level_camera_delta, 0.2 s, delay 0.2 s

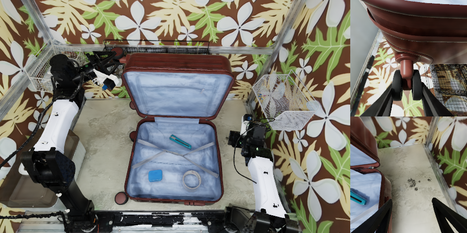R 311 709 443, 10 68 73, 99 0 -14, 73. L -233 404 607, 79 -12 59, -1 98 21, 46. Camera 899, 1 79 62, 100 -1 0

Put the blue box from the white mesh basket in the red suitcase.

R503490507503501499501 L498511420473500499492
